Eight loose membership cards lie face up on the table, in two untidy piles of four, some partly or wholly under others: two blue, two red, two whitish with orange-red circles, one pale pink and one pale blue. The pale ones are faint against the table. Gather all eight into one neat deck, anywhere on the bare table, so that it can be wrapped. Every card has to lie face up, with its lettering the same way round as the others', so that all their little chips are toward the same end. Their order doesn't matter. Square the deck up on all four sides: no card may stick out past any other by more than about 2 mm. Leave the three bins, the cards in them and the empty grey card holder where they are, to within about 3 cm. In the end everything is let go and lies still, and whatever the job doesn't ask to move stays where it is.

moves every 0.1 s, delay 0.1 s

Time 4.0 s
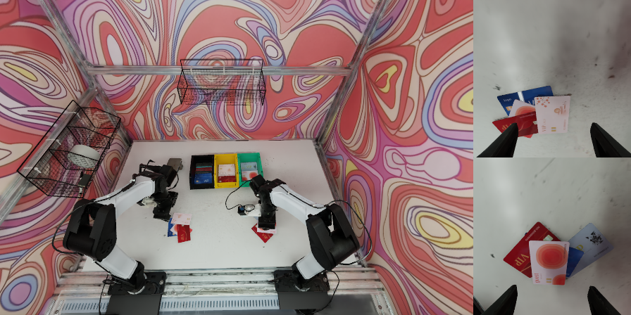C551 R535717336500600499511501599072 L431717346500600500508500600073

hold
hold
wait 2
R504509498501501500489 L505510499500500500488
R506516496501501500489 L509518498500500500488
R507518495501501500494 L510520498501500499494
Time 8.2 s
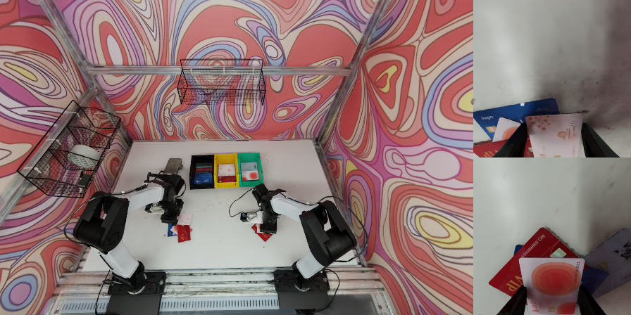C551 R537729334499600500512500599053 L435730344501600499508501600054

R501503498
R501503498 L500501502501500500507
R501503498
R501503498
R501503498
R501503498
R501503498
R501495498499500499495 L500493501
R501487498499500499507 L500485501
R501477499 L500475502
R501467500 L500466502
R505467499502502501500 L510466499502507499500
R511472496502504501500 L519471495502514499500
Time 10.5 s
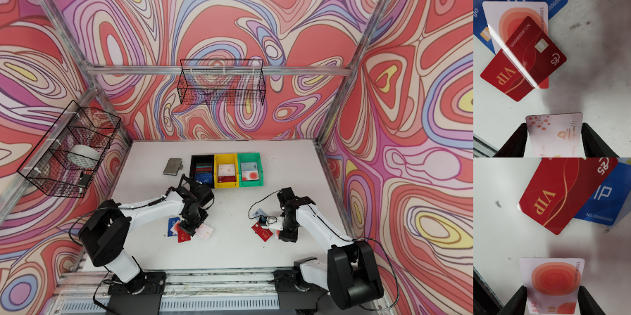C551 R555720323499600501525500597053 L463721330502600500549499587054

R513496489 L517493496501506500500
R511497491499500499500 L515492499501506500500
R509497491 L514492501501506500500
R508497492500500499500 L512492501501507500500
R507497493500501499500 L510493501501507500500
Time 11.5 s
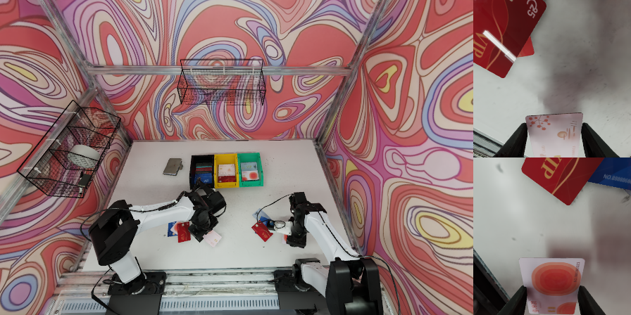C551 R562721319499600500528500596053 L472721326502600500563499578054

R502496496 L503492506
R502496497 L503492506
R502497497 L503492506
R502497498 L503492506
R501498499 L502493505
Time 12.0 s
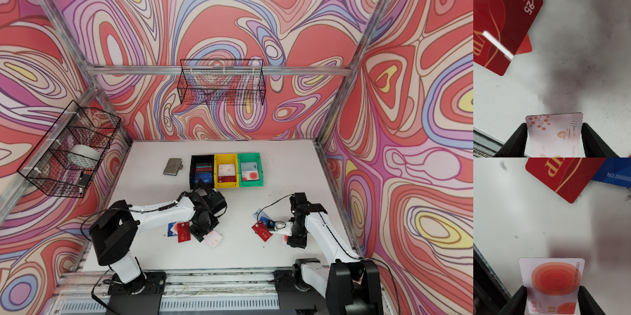C551 R562720318499600500527500596053 L473721326503600500564498577054

L499496503
L497499501
R500499502 L498500501
R500498502
R500499502
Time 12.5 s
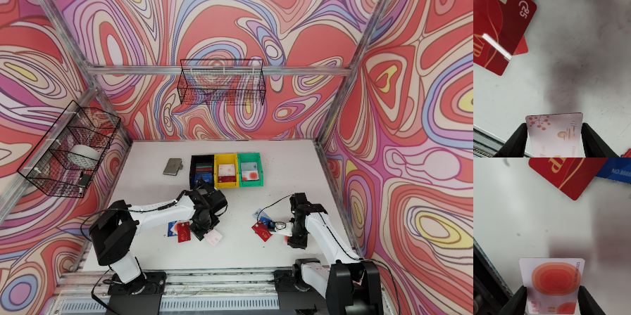C551 R563720317500600499527501596053 L473719326502600501565498576054

R500499502
R500499502
R500499502
R501506502501501500500 L501507499
R501512502 L501514498
R501513501 L501514498
R502517499 L499517497
R502517499 L499517496
R502517499 L499517496
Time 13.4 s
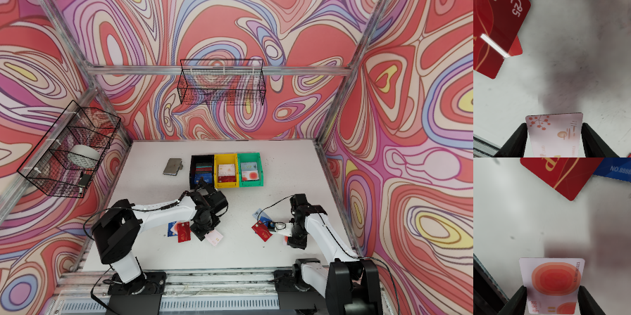C551 R563723318500600501528500596053 L474722327502600502565497576054

R501515499 L499516496
R500513499 L499515496
R500513499 L498515496
R500512498 L498513496
R500512497 L497512496
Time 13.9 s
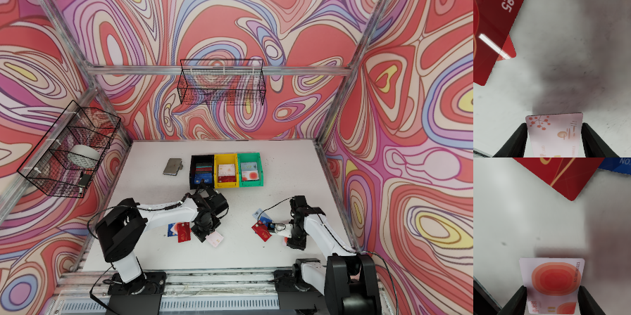C551 R563726318500600501529499596053 L474726327503600502565497576054

R500512497 L498511496
R500510497 L497510495
R500508497 L497509495
R500506497 L497507495
R500506496 L497507495
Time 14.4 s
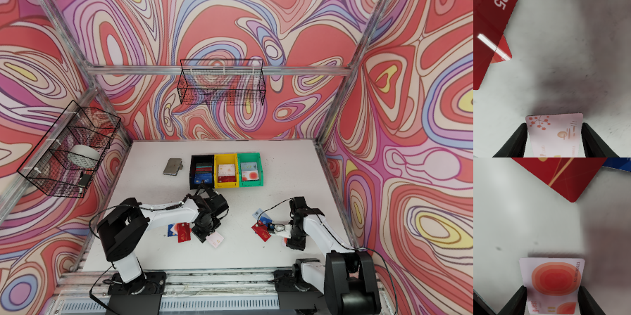C551 R563728319500600501529499596053 L475727327503600502565496576054

R500506496 L496507495
R500505496 L496507495
R500503498 L497505495
L499503498
hold
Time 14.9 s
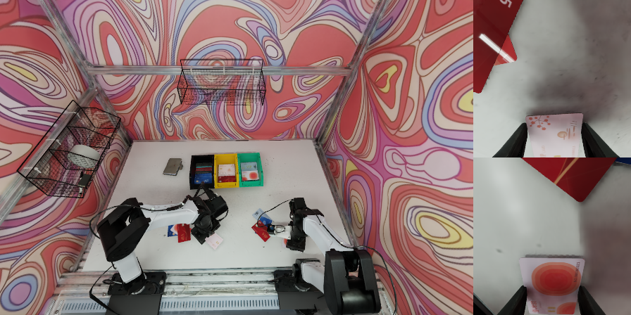C551 R563729318500600500528500596053 L474729326502600502565497576054

hold
hold
hold
hold
R500500499499500500519 L499500499499500500519
R500500499499500500519 L499500499499500500519
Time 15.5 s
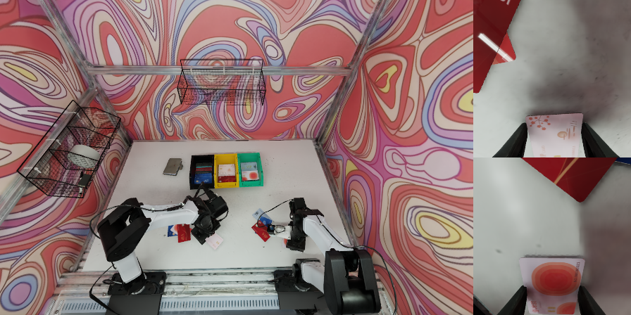C551 R563730318500600500528500596056 L474729326502600502565497576057

R500500500499500500512 L499500499499500500511
hold
hold
hold
R500490501 L500492499
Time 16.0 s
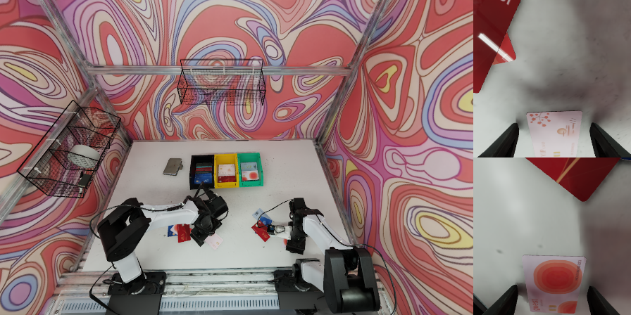C551 R563730317500600499528501596071 L474729326502600502565497576072

R500482501 L500484499
R500471502 L500472500
R500463503 L503460502
R492470503501507500500 L500461505502507498500
R485480502499514500500 L492468505502514497500
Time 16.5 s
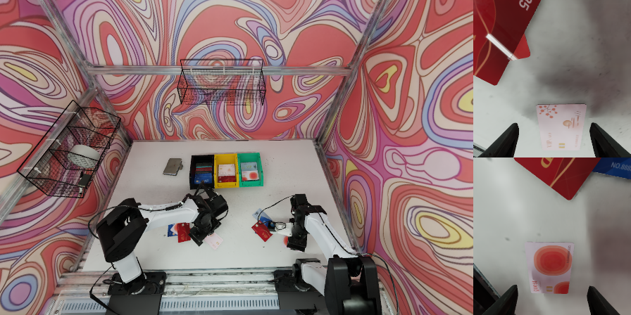C551 R563722319500600501529499596071 L473725325500600499565500576072

R473490505498519500500 L478479505502519499500
R465493512499522500500 L468485506501522499500
R470494514501520500500 L471489504501518500500
R468495518503523500500 L470491504501520500500
R466495520505524500500 L471493505502521499500
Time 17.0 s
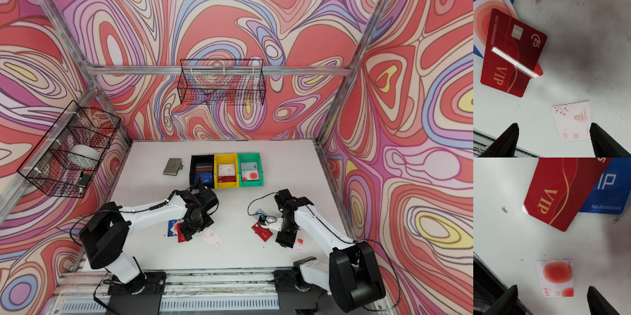C551 R553720320501600497542502591071 L465720326501600499578500563072

R468495520505521500500 L473494505502518499500
R470496520505520500500 L476494506503517498500
R473497519505519501500 L481494507503517498500
R474498518505516501500 L482496506503515498500
R476498517505514501500 L486496507503513498500
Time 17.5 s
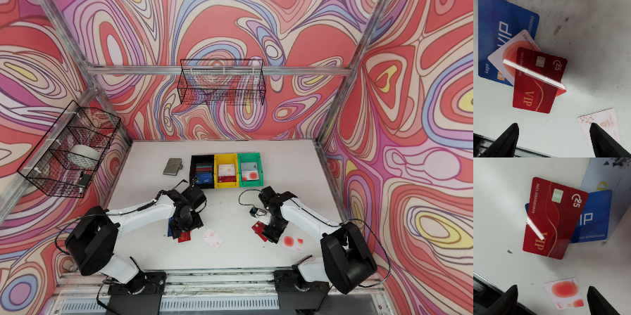C551 R543720325503600498559500581071 L454720327500600498588501547072

R480497515504512501500 L489495507503511498500
R483497514504512501500 L492495508504511498500
R484497512505511501500 L493496507504511498500
R485498511505510501500 L494496507504511498500
R485498511504510501500 L494496508504510498500
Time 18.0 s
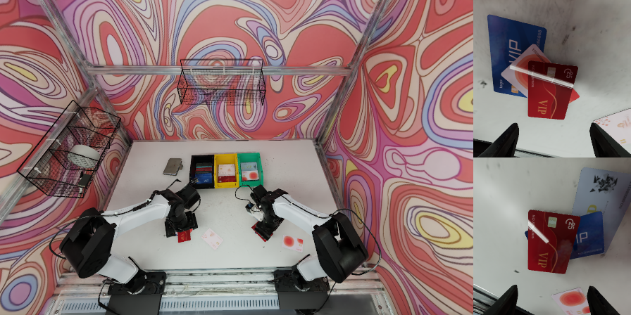C551 R537721327504600498569499573071 L450721327500600496594501535072

R485498512504511502500 L494496509505510498500
R487497512504509502500 L495496508505509498500
R489497510504506502500 L498495507505506498500
R491496508504504501500 L500494508505504498500
R492496507504502501500 L500494508505502498500
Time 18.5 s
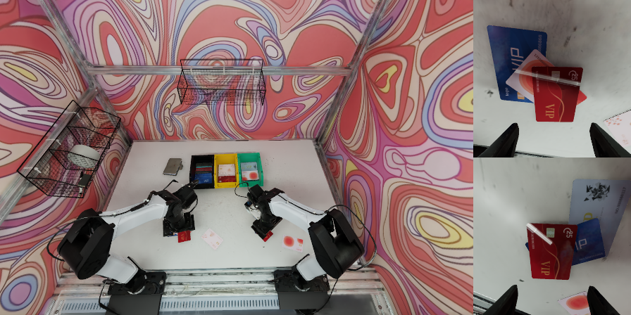C551 R535721329504600499575498566071 L448722327500600496596501526072

R492496507504502501500 L500494508505501498500
R493496508504501501500 L500494508505500498500
R494497507503501501500 L500495507504500498500
R496498505 L500497505
R498500502 L500499503
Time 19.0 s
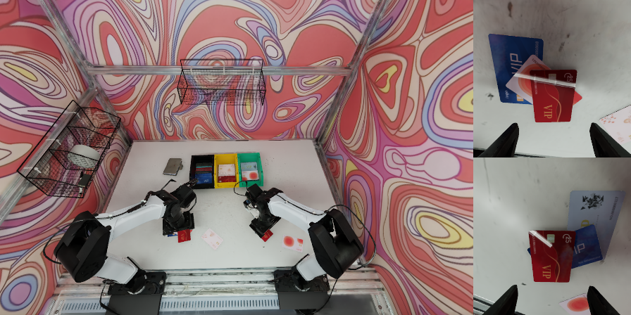C551 R533720330503600501576497565071 L448720328502600499597498525072

hold
hold
hold
hold
R501507499499500501489 L499506501500500500489
R502513499499501502489 L498513502500500500489
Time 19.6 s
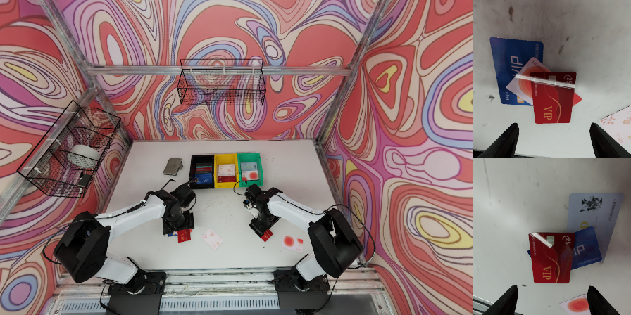C551 R533720331503600502576497564069 L448720329502600500597498525069

R502513498499501502494 L498513501500500500494
R503516495 L498515501
R504517495497500501500 L499515501
R504517495497501501500 L499516501
R504515495497501502500 L499514500
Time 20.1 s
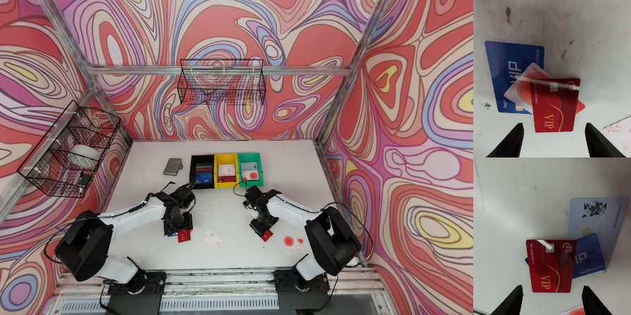C551 R533724331503600503577496564061 L447724329503600501597497525062

R503513495498500502500 L500513500
R502513495 L500513500
R502512494497500501500 L499512499
R503512494497500501500 L499512499
R503511493497499501500 L499511499
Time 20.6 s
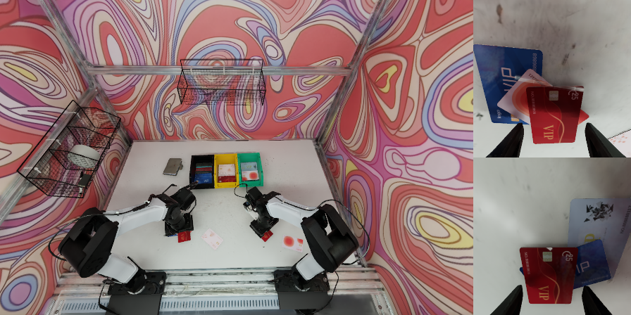C551 R533728332502600503577497563061 L447727330503600501597497525062

R503510493497499501500 L499509499
R503508493497500501500 L498508498
R503506493497500501500 L498506498
R503506492497500501500 L498506497
R504506492497500501500 L498505497
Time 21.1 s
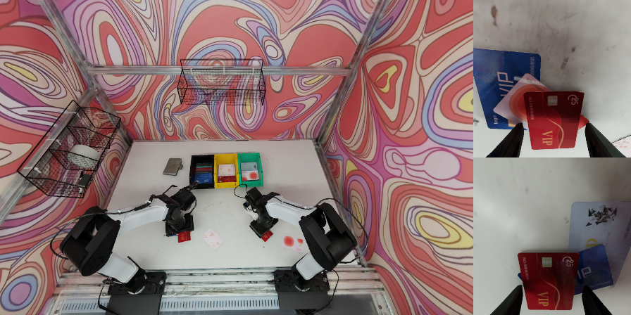C551 R533729332502600503577496563061 L447728330503600502597496525062

R504506492497500501500 L498505497
R503504493497500501500 L498505497
R501501497 L499503498
R500501498
R500501497
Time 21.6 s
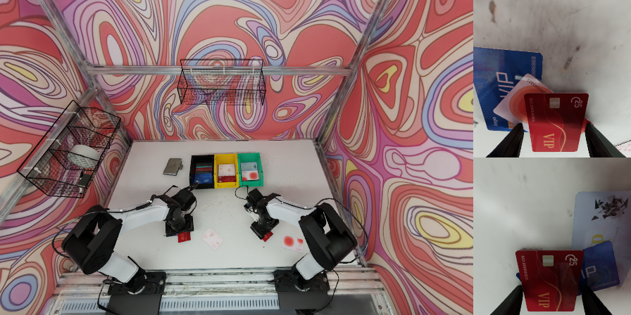C551 R534730330501600501577498563061 L447729330502600501597498525062

R500501498
R500500498
R500500498
R500500498
R500501498499499500489 L500501499499501500489
R500501498500499500489 L500501499499501500489
R499501498499499501494 L501501499500500500493
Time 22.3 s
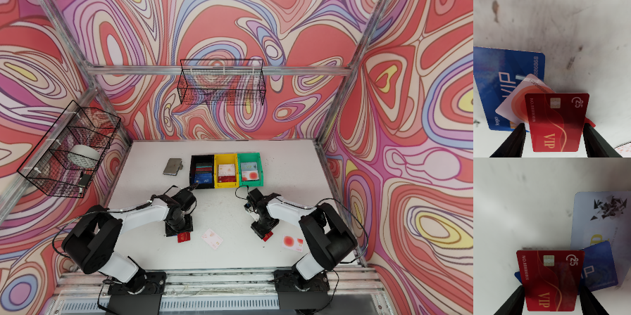C551 R534730330501600501577499564055 L446729330501600500597499525056

R500501498 L503501500
R500501498 L503501500
R500501498 L503501500
R500501499 L503501500500500499507
L502501500
L502501500
L503501500
L503501500
L503501500
R500493499500500500495 L502493500
R500485499500501500507 L502485500
R500476499 L503475500
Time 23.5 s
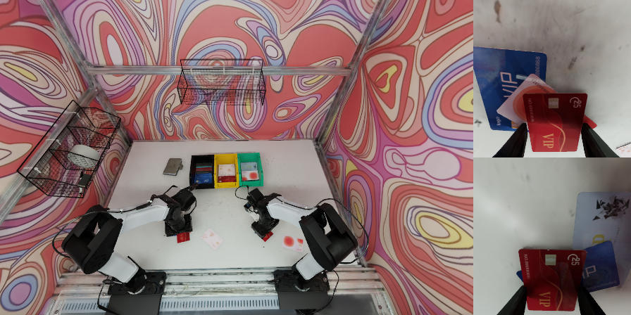C551 R534730330500600500577499564053 L446729329501600500597499525054

R500466502 L504466501
R506467503503509500500 L515466503502509498500
R514473501503517500500 L524471501502517497500
R528482493502523499500 L535480497501522498500
R536487488501525498500 L543485494500524498500
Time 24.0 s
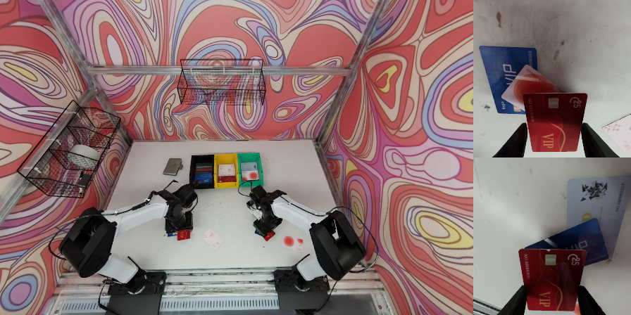C551 R536722329499600500581501558053 L449722329501600500599499517054

R535492485500522498500 L542488495500521498500
R532493487501519498500 L540489496501518498500
R528494490501517498500 L536489497501515498500
R526495491501515498500 L534489497501514498500
R522495493501513498500 L530490498501512498500
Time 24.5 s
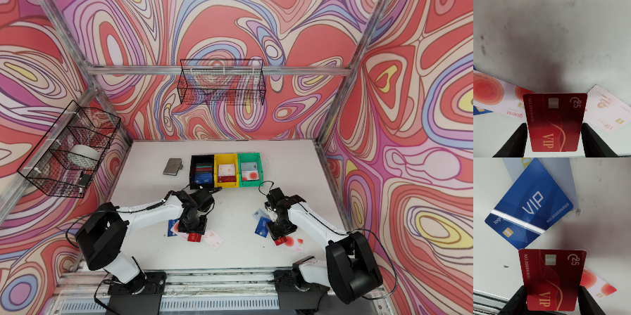C551 R549720323499600499594502535053 L463721327500600499600500492054

R518496495501510498500 L525490499501510497500
R515496496501510498500 L521490499501510497500
R513496497501510498500 L519490499501510497500
R512496498502510498500 L519490499501511498500
R511496499502510498500 L518490499501511498500
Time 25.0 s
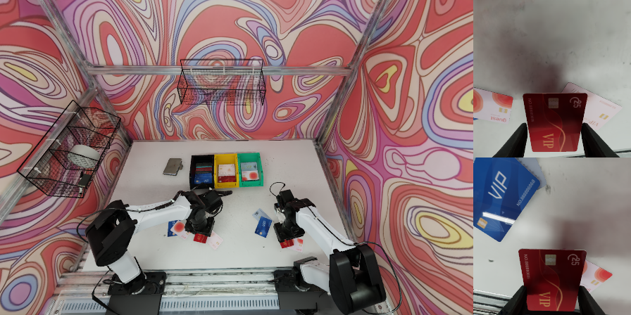C551 R555720321499600498597502523053 L470721327500600499598500480054

R511496499502511498500 L518490499501510497500
R511496499501511498500 L517490499501510497500
R509496499501509498500 L515490499501508497500
R506496500501528498500 L513490500500528497500
R504496501501548498500 L511490500500548498500
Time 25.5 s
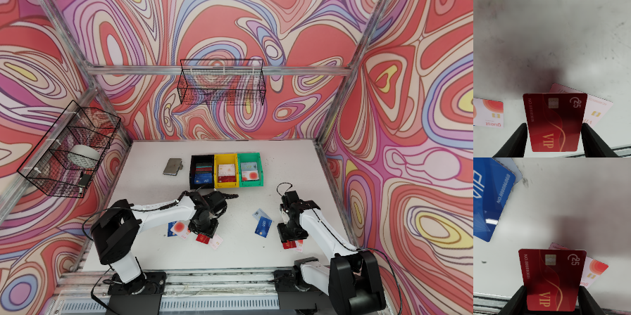C551 R558720319499600499599502511053 L473721326500600498595500468054

R503496502501565498500 L510490500500564498500
R503496502501575498500 L510490500500573497500
R503496502501579498500 L509490500500577497500
R503496502501581498500 L509490500501579497500
R504496502501582498500 L509490501501580497500
